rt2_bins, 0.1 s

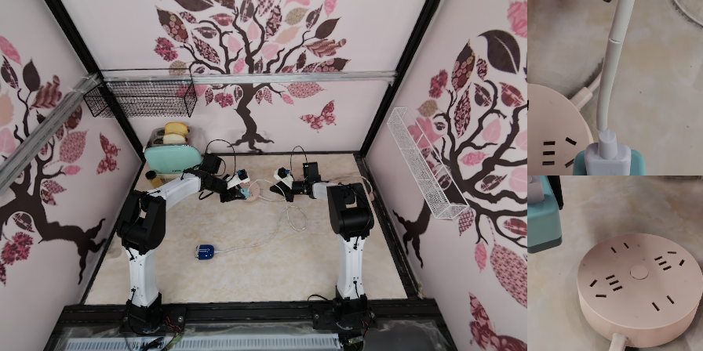R 461 -95 82, 21 92 -34, 98 -22 0, 0. L 431 37 93, 16 -69 -70, -98 -21 -2, 26. Camera -123 -56 869, 64 0 -77, -2 -100 -1

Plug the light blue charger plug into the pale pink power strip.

0 128 128 128 128 128 128 255 133 126 128 117 127 130 255
